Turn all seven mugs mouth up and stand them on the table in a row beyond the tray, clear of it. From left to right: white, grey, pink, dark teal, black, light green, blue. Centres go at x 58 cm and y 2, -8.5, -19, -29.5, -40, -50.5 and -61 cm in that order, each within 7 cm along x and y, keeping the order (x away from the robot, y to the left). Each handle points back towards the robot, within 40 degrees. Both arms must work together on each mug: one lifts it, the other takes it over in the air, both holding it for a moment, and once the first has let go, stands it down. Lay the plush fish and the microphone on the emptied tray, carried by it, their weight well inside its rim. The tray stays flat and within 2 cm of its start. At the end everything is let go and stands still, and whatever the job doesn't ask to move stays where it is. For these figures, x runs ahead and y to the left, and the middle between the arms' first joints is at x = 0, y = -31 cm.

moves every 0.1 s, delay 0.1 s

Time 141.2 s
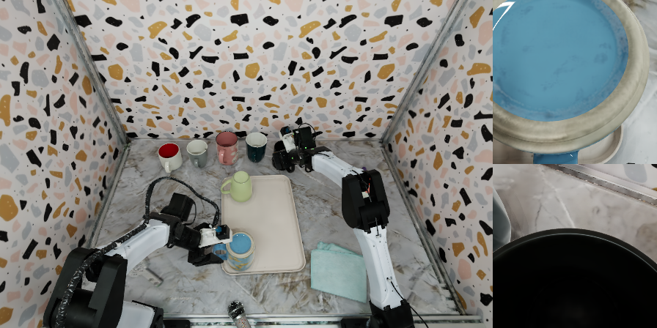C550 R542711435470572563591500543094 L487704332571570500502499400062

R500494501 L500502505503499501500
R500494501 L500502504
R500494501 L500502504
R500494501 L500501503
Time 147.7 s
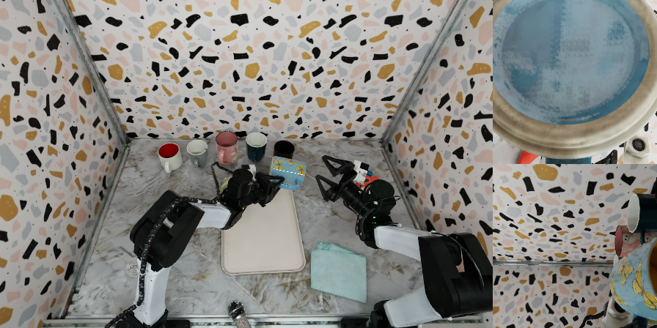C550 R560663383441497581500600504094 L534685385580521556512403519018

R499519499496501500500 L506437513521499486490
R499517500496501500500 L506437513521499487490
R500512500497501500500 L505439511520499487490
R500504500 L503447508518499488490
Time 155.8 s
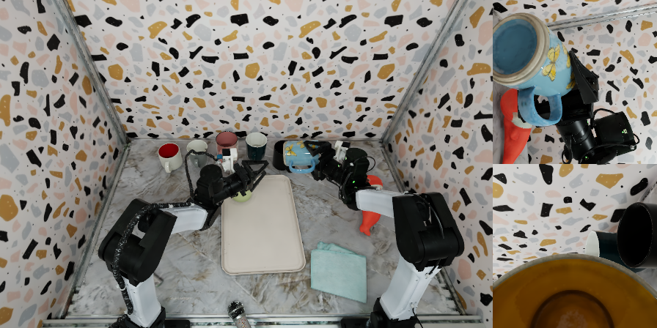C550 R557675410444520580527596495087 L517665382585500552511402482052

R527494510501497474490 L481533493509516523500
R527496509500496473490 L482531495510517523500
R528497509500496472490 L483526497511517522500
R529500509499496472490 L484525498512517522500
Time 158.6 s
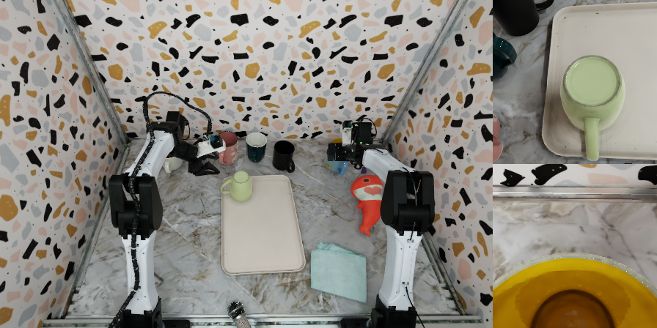C550 R596703435496571570600501504087 L480683399573568512508510401059

R507507502 L491530485486503504500
R507508501 L492529485486502504500
R507509499 L494528483485501503500
R507508498498503499490 L495527483484500502500
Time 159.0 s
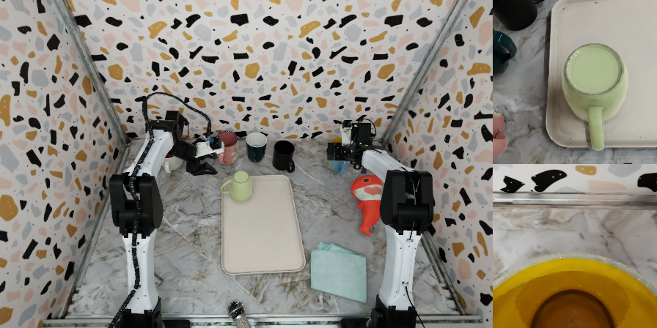C550 R596703436496570571600500505087 L478684399571570512504512401059

R507507497498503500490 L496526484484499501500
R507506497498503500490 L496526484484499501500
R507505498 L497526484484499501500
R506505498 L497524485485499501500
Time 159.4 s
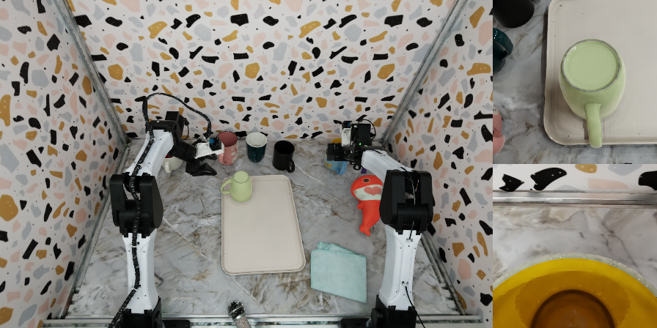C550 R596704436496570571600500504087 L478687398570570509504509400059

R505505498 L498516487488499501500
R505505498 L499506489492499500500
R503504498 L500500493496499500500
R502504498 L500498496
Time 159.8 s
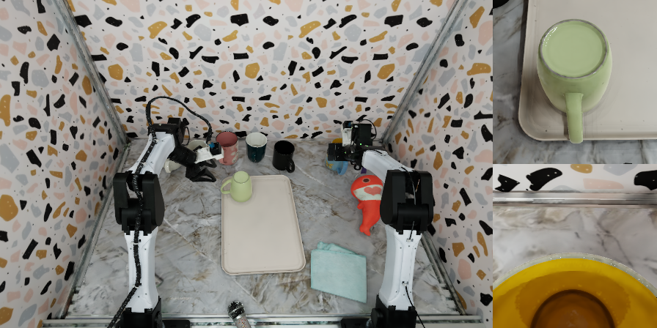C550 R597704436498570571600500503087 L477691396570572503504500400059

R501504498 L500498498
R500504498 L500498498
R500504498 L500498499
R500504497 L500498499
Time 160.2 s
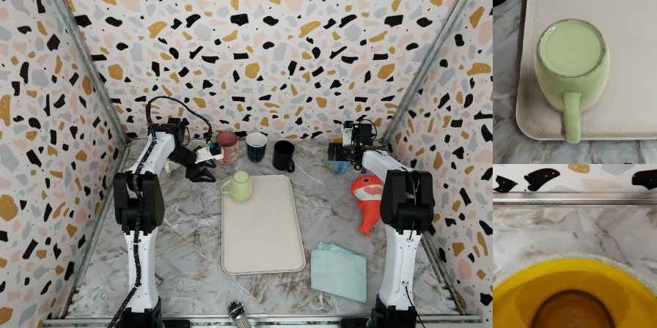C550 R597704436498570571600500503087 L477691396570572503505499400059

R500504498 L500498499
R500504498 L500497500
R500504498 L500496500
R500504498 L500495500
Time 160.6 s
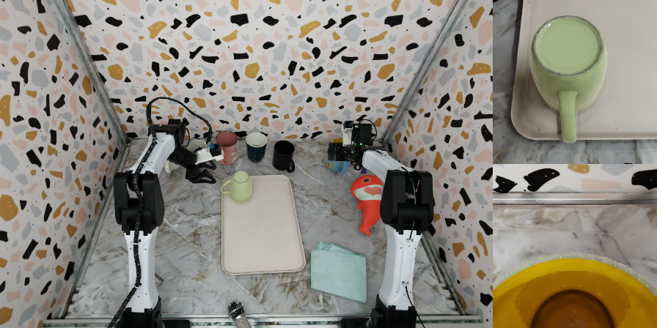C550 R597704436498570571600500503087 L477692395570572502505498400059

R500504498 L500495501
R500504498 L500495500
R500503498 L500496500
R500503498 L501497500
R500503498
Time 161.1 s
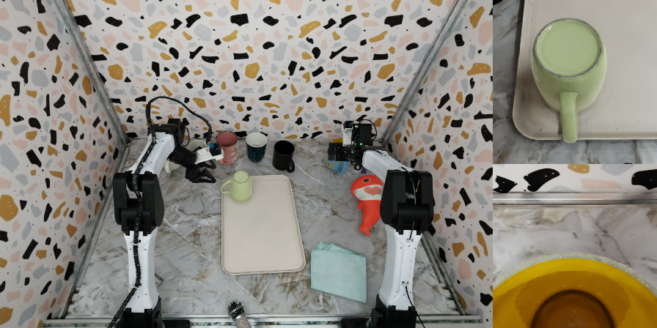C550 R597704436498570571600500503087 L477690395570572503505499400059

R500504498
R500503498
R500503498
R500503498
R500503498
R500503498499500500514 L505511502
R500503498499500500509 L510522502
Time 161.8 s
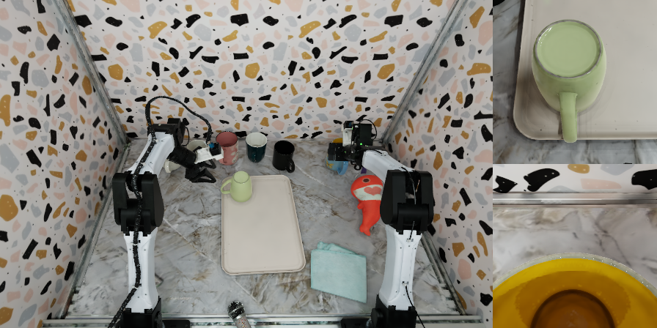C550 R597704436498570571600500503087 L477691395570572503505499400059

R500503498499500500508 L514531503
L516533505
R498499501 L514521506
R498498501 L512521507
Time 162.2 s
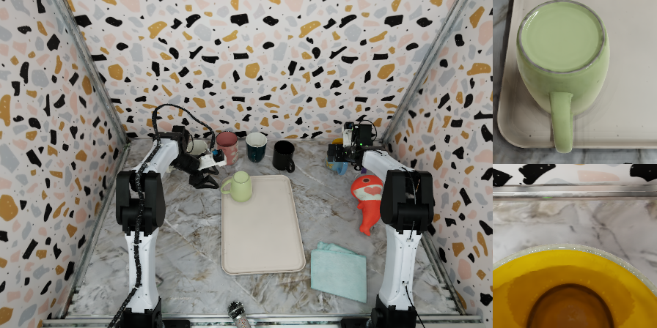C550 R598705435499572570600500502094 L480699394570572502506497400059

R498498501 L510522507
R498498501 L510525505
R498498501 L508521504
R499498501 L508522504
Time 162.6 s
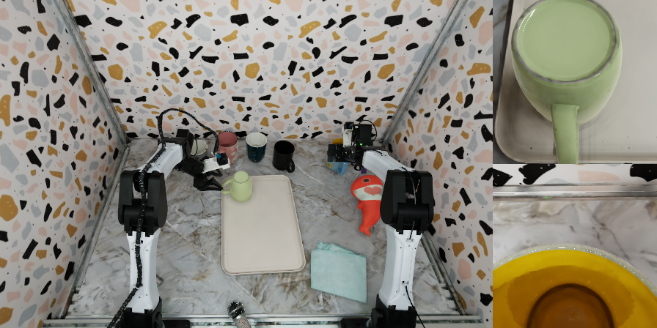C550 R598705435499572570600500502094 L483703395570571504506500400059

R499499501 L507522503
L506525501
L507526500
L507526501
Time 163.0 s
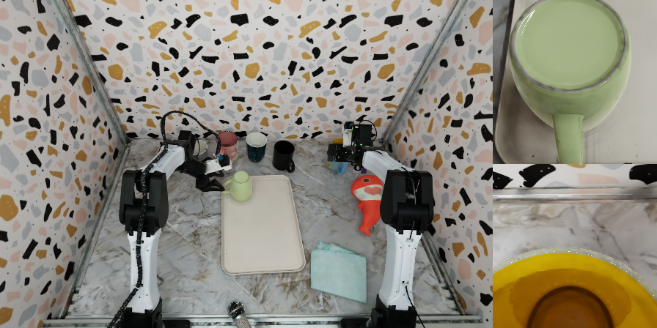C550 R598705436499571571600500502094 L484705396570571505506501400059

L506526501
L506528501497500501500
L504527499497500501500
L504524499497500501500
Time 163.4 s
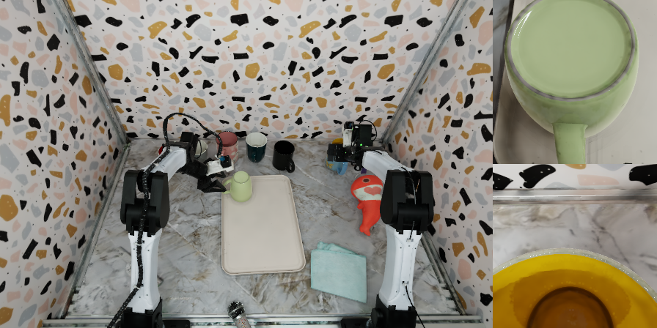C550 R598705436499571571600500502094 L485707396571571506506502400059

L503521499497500501500
L503519500497500501500
L503519500497500502500
L503519499497501502500
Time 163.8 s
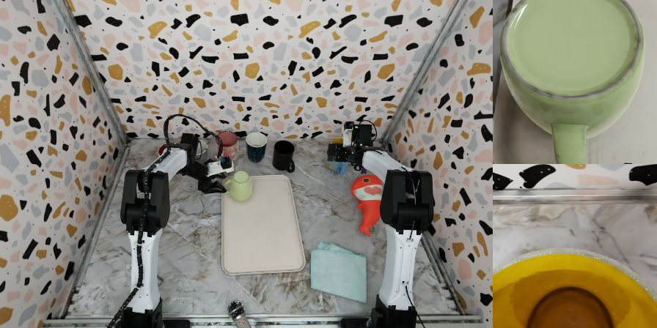C550 R598705436499571571600500502094 L485708396570571506507502400059

L502517499497501501460
L501511499498500501460
L499502501500500500460
L500497502501500500480
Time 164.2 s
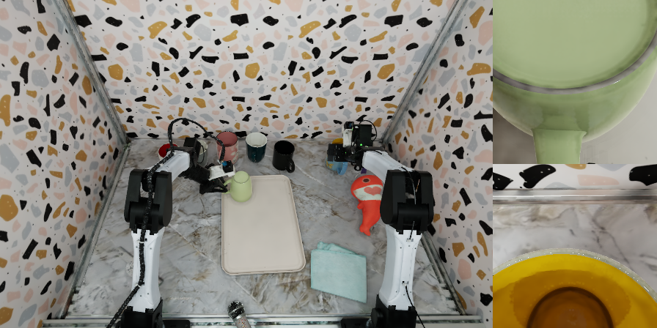C550 R598705436499570571600500502094 L486713395570572503506498400016

L500497501501500500489
L500497501501500500489
L500497501501500500489
L500497501
L500497501
L500497501
L500497501
L500497501
L500497501
L500497501
L500497501
L500498501
L500497501
L500497501
L500498501
L500497501
L500498501
L500498501
L500498501
L500498501
L500498501
L500498501
L500498501
L500498501
L500498501
L500498501
L500498501
L500498501
R500491494 L500486501
R500483488 L500474501
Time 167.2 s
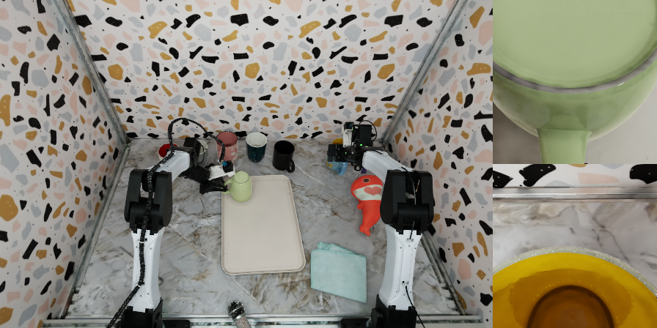C550 R598705435499571570600500502094 L486713396569572503507498400012

R500476484 L500460500
R501463488504500499500 L502448498500501497490
R501455493506500499500 L504442496500501495490
R498455491508501502500 L508439494498500493490
